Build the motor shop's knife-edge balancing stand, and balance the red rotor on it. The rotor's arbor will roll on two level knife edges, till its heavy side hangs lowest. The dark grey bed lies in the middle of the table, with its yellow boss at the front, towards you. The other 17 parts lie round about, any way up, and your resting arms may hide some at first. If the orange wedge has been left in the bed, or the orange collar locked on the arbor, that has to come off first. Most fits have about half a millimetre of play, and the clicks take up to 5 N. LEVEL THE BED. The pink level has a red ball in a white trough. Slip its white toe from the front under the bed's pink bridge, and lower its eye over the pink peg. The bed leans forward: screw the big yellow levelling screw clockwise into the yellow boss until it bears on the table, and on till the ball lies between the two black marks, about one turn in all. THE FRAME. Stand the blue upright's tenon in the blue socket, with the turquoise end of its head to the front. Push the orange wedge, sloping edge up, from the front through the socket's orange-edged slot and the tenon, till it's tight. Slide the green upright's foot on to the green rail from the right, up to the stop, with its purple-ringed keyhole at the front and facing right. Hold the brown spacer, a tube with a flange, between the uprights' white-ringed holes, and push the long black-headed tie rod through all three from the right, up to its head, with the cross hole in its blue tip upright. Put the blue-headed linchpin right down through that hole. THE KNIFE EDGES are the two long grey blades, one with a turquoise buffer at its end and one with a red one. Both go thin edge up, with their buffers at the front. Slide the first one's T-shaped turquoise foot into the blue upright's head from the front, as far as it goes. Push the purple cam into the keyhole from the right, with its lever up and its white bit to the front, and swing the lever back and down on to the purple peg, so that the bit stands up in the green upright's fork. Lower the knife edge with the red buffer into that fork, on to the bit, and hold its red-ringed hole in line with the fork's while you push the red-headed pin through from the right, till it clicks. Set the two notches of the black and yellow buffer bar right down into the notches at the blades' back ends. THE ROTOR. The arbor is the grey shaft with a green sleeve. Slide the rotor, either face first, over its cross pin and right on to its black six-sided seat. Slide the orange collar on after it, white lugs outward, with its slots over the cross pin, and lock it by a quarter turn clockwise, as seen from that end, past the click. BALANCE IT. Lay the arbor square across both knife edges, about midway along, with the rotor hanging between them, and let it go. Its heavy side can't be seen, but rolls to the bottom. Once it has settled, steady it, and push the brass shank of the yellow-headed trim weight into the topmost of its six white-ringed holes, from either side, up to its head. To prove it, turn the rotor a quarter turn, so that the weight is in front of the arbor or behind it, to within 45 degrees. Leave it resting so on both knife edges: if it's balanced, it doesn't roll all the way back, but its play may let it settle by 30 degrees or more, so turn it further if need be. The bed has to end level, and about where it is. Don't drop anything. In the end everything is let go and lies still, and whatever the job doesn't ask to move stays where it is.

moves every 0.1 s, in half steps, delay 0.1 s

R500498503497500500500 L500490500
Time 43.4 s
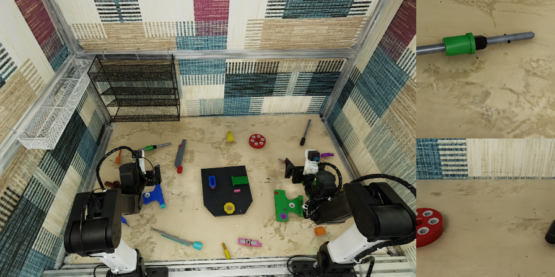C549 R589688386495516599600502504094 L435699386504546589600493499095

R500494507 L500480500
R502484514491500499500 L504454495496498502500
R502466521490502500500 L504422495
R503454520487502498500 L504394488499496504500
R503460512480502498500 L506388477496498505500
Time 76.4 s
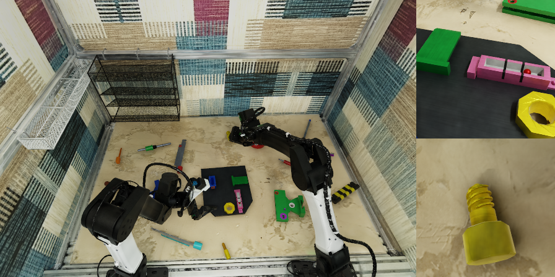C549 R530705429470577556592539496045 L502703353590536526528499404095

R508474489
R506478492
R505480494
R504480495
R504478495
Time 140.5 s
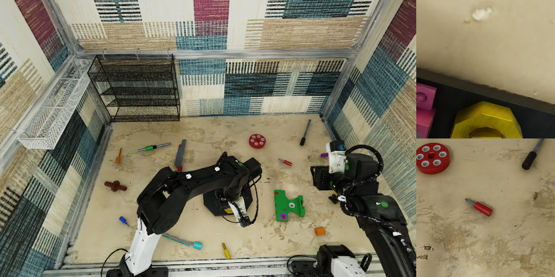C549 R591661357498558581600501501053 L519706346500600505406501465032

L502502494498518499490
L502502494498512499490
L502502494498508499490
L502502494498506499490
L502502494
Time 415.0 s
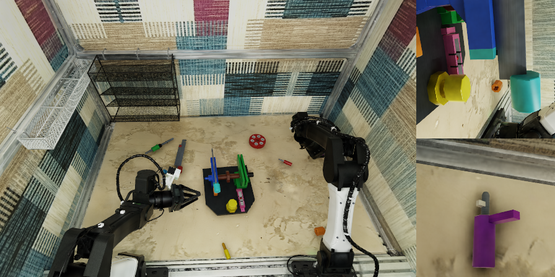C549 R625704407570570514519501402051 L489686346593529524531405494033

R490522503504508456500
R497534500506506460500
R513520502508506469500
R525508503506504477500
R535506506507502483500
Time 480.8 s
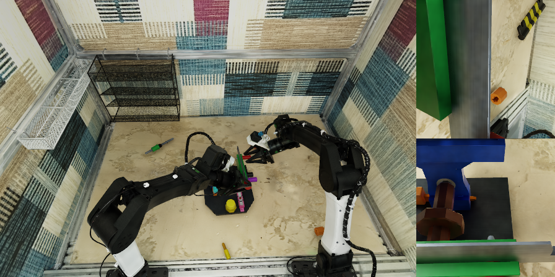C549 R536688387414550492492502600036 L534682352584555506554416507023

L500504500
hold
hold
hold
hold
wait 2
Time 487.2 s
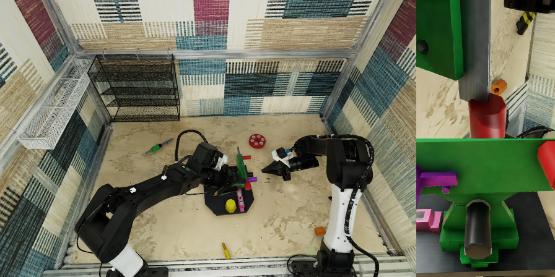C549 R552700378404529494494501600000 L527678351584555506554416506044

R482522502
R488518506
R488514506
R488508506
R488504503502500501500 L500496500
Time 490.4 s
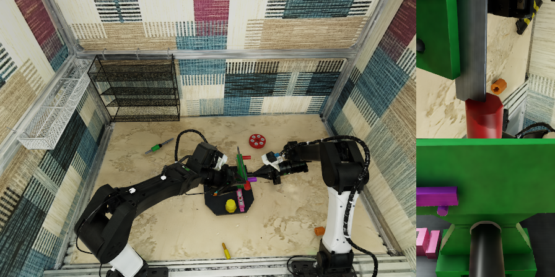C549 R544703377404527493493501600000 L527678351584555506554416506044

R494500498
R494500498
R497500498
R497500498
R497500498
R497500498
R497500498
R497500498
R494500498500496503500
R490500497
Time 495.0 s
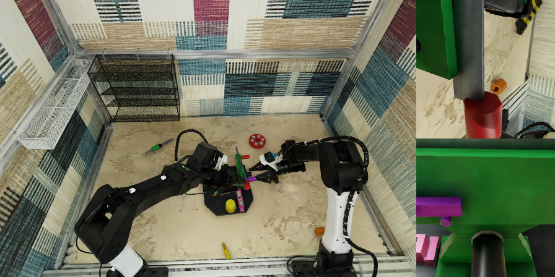C549 R541702376404527490489498599042 L527678351584554506554416506044

R569508508487508493525
R587520509481512489509
R600526501473518476500
R605528494470522463500
R611526489465528453500
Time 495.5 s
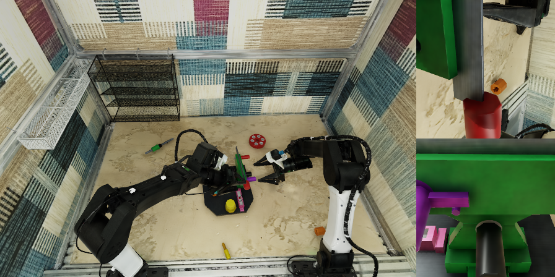C549 R548700377404529492492500600070 L527678351584554506554416506044

R618514487465534445500
R623508487465542443500
R624512488464548444500
R624522486464552447500
R623526487465554450500
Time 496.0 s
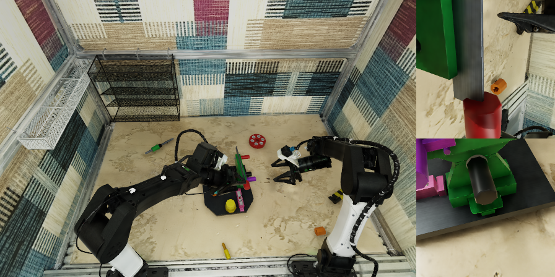C549 R565697375414551505514513598070 L527678351584554506554416506044

R624526486466556451500
R624522486470558453500
R623518483473560456500
R623516480476562458500
R622516477476564461500
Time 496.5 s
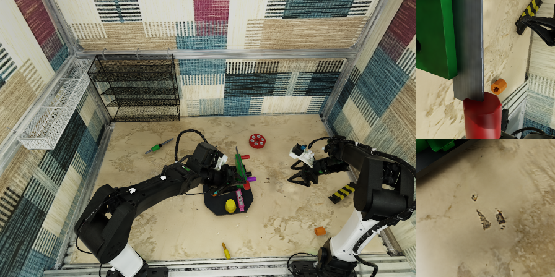C549 R581696373432571521545518587070 L527678351584554506554416506044

R621514476478566462500
R622514474480568463500
R621512472480568466500
R621510469482570467500
R621508466483570468500
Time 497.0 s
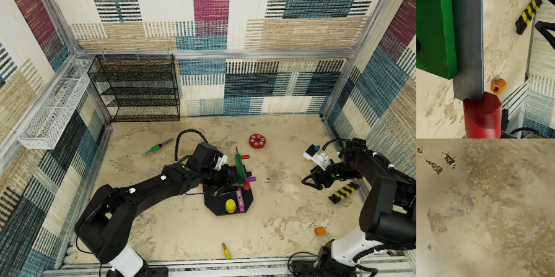C549 R596695368454582534574515566070 L527678351584554506554416506044

R617506464486572468500
R619504462488572469500
R618502459489574470500
R619500458491574471500
R614498454493574473500
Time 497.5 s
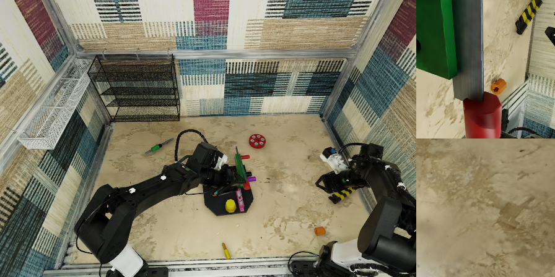C549 R610693362479588542594506535070 L527678351584554506554416506044

R611496452495572472500
R606494453499568474500
R600494454500564476500
R591494459499556477500
R583496464500550480500
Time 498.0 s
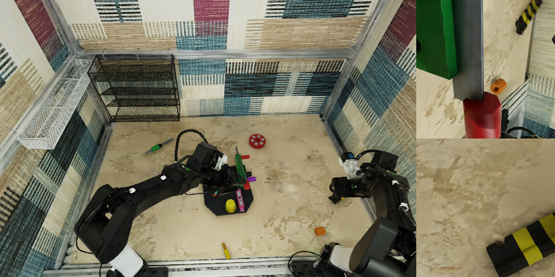C549 R621690354502589546600497503070 L527678351584554506554416506044

R573496471498542482500
R566498474499536484500
R560498479498528486500
R556500481498526486500
R552502486498522486500
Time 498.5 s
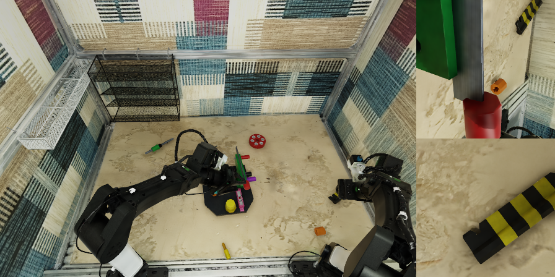C549 R625689351510588546599494490070 L527678351584554506554416506044

R549502486498520486500
R548500488498518486500
R548500488498518486500
R541500490498516489500
R529500494497510493500
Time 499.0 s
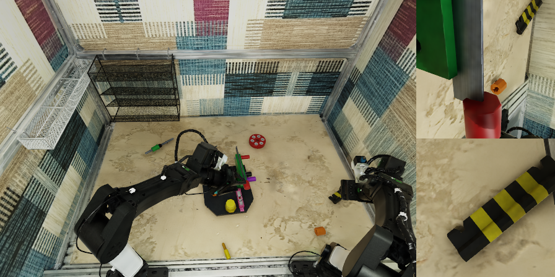C549 R628690350516588545598490484070 L527678351584554506554416506044

R515502496498506496500
R506502499
hold
hold
hold
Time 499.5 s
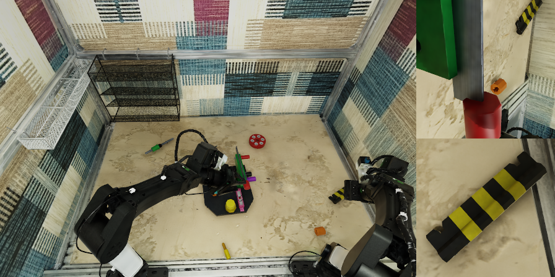C549 R631689349521588543597487480070 L527678351584554506554416506044

hold
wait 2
R498502503499504504500
R498504503498510506500
R497510508496524512500
R496512512496534516500
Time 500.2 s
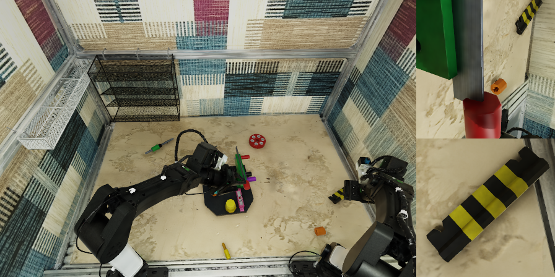C549 R631691349520589541597489477070 L527678351584554506554416506044

R496514516495546521500
R498512516494556523500
R498512513493564520500
R496514512492568519500
R494516508491570516500
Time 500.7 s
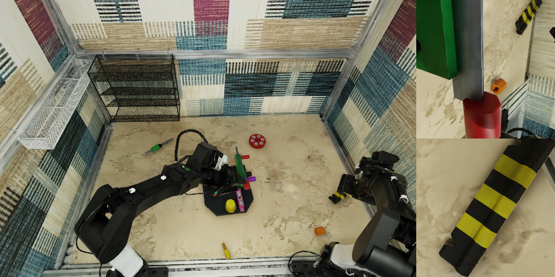C549 R630696352518593532587500451070 L527678351584554506554416506044

R496518509492572514500
R496518509492568511500
R495516511493566507500
R495514514493552503500
R495512514494538501500
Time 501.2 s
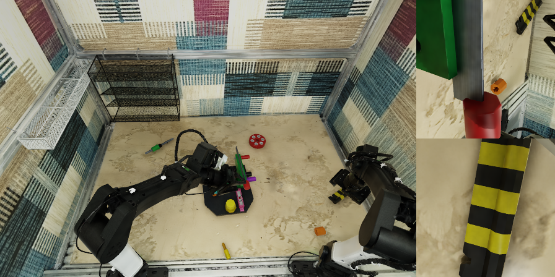C549 R628701355519596519562503422070 L527678351584554506554416506044

R501510513496526499500
R505508511500516497500
R509510514501508496500
R513514517505504494500
R513528512
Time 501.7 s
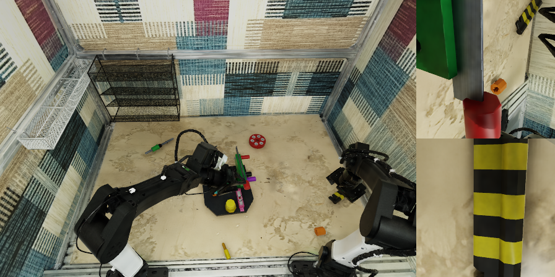C549 R628704358521597516551503414070 L527678351584554506554416506044

R514540508
R511550498495500496500
R512552497494500498500
R511542495494498498500
R510536493494500498500
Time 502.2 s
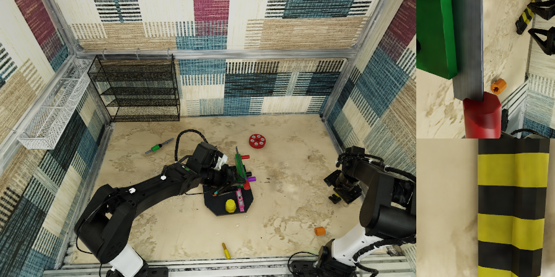C549 R628712360521596516550503414070 L527678351584554506554416506044

R510526490
R507522487494498498500
R507516487494498498500
R505512486494498498500
R505510486494498498500
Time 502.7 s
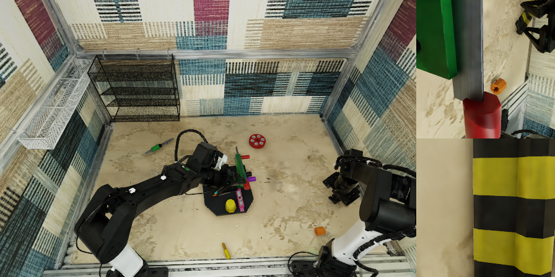C549 R629716360521597516550503414070 L527678351584554506554416506044

R503510485493498500500
R503508485493498500500
R503508485493498500500
R502506487494498498500
R501506488
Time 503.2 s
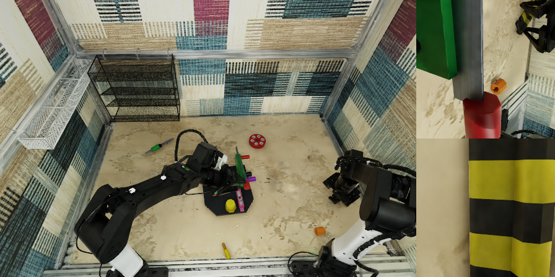C549 R630717360521597515551503414070 L527678351584554506554416506044

R500506490
R499504492
R497504493
R497504493
R496504495
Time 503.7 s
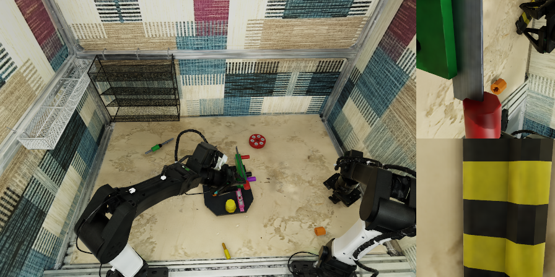C549 R630717359522596514551501414070 L527678351584554506554416506044

R496504495
R496504495
R496504495
R496504495
R496504495
R496504495
R496504495
R496504495
R496504495498500503460
R496504495498500503460
R494498498499500504469
R496498499500500503485
R496498499499500504485
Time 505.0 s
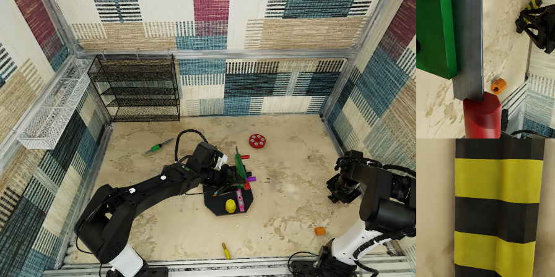C549 R630717359523596514551500414036 L527678351584554506554416506044

R496498499500500503485
R496498499
R496498499
R496498499
R496498499
R494498501
R496496502
R496496502
R497496500
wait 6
R500498503
R501498506
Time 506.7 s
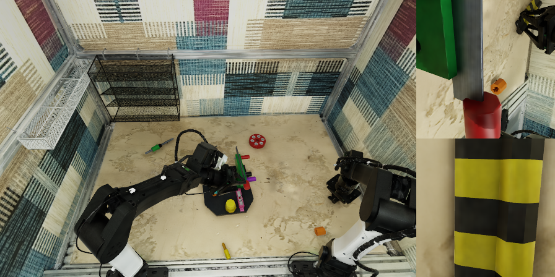C549 R630717358522597513551500414036 L527678351584554506554416506044

R501498506
R501492506 L502498501504498505487
R501486506 L502496501507496510487
R500472510503498500490 L494488501517490524493
R500460517506496499490 L489484502528486537500
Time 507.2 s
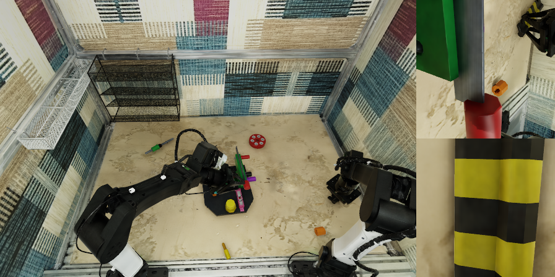C549 R629716357521597512551500414036 L526678352582556508556417506032

R496454544513484499490 L475478497534486549500
R492450573524472498490 L458480497538484557500
R485450603536458494490 L437484499539482565500
R474448625545448493490 L422488495539482570500
R468442637553442491490 L409482493541484574500
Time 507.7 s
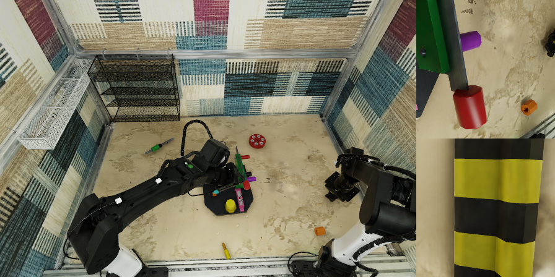C549 R625714360514598516560505420036 L524670350565571526575434493032

R466436646557440489490 L400474492541486574500
R465428647560440489490 L391464490542488575500
R461422647561440487490 L384456490544490576500
R457418642564440487490 L384446490543492573500
R453416637562440486490 L385438489543494570500
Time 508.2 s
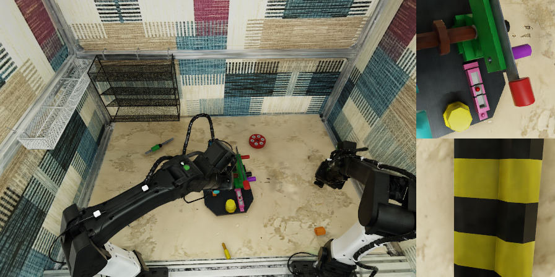C549 R615709376502592539583521448036 L511659347536581547593468484032

R449414629562442486490 L392432489540496564500
R446410623563444484490 L402432489540496558500
R442408618563444484490 L415438491535496547500
R438406613564444482490 L429446493530498541500
R437402608566446484490 L444460496524498532500
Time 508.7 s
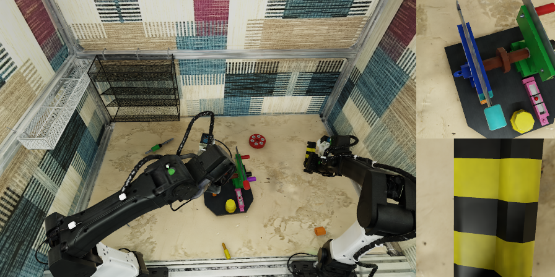C549 R603702389487581558595527484036 L497645344517575564598497478032

R435400604566446484490 L455470497520498527500
R433396597566446484490 L467482501515496521500
R429394592569448483490 L476490502512496518500
R426390585572448483490 L479494505509496514500
R425388579572448483490 L485496504508496513500
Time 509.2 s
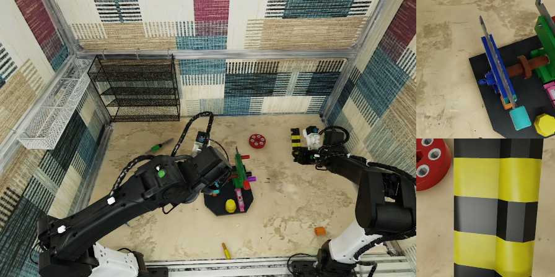C549 R591694399471567569596522520036 L493640342512571569597506478032

R424388571572448483490 L485498504508496513500
R423388565572450483490 L486498505506496512500
R421384559573450484490 L488498503507496510500
R420382553576452483490 L489498505506496509500
R420380546578452485490 L492500504504498508500
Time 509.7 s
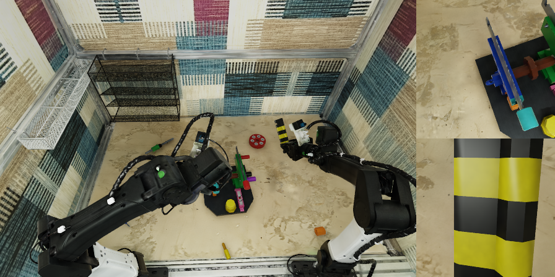C549 R577684404453551572586507551036 L492639342509570571597509478032

R420380539579454486490 L495502504
R421380532579454486490
R421380524579454486490
R441396524566466491490 L504504501
R464412526553480494490 L504504501
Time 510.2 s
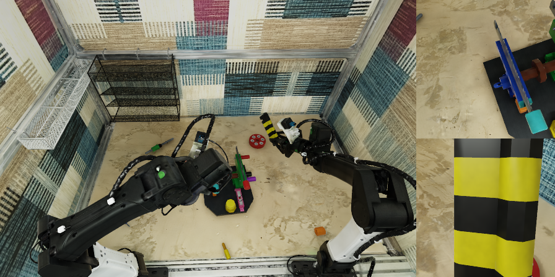C549 R563674405436534569568484571036 L490639343507569572597512479032

R481428526541490498490 L503502500
R488436526534494500490
R490442525530496499490
R490444525530496499490
R491448523527498500490
